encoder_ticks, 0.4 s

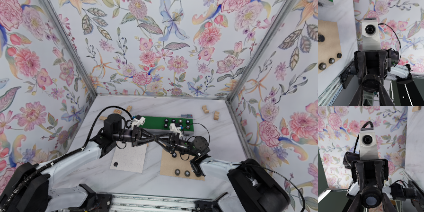R joints 32 88 25 72 -47 101, 244 -11 238, 20 97 13, -5 14 -99, 29. L joints -27 78 42 16 61 -73, 243 20 242, 3 -99 -17, 1 -17 99, 24. Camera -44 -36 809, 65 4 -76, 6 -100 -1
2407,3044,2338,2864,1513,3201,29,1738,2933,2529,2229,2736,1213,24

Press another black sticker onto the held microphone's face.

2407,3044,2338,2865,1513,3201,22,1737,2928,2531,2223,2736,1213,44
